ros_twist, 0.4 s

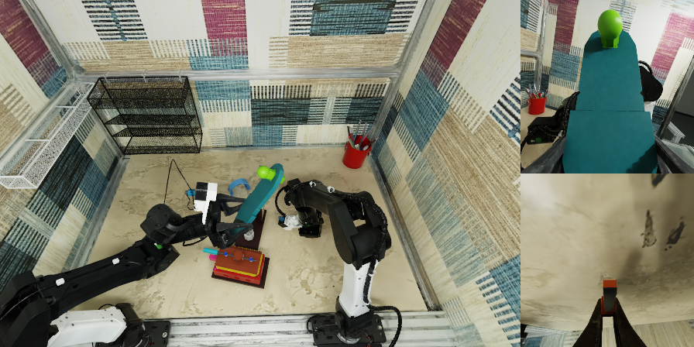R 292 -259 28, -6 -32 -95, 96 -28 4, 11. L 196 -32 341, 12 -98 18, -96 -7 26, 78. Camera -122 -65 881, 63 0 -77, -3 -100 -2

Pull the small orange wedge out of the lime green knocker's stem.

right_twist: {linear: {x: 0.000, y: 0.000, z: -0.016}, angular: {x: 0.00, y: 0.00, z: 0.01}}
right_gripper: {position: 0.000}
left_twist: {linear: {x: 0.000, y: 0.000, z: 0.000}, angular: {x: 0.00, y: 0.00, z: 0.00}}
left_gripper: {position: 0.036}
